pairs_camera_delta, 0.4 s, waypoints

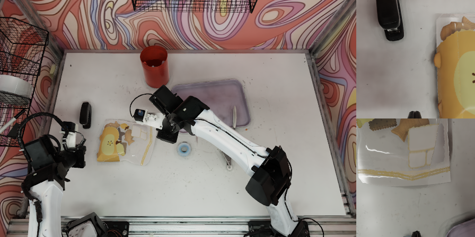R -57 46 832, -37 29 88, 21 -90 38, 0. L -340 102 843, 6 -24 97, 100 8 -4, 0. Camera 906, 0 -39 -92

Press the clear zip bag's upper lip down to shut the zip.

R: position x=+1 y=+3 z=+6 rotation rx=-0.8 ry=+0.8 rz=-0.4
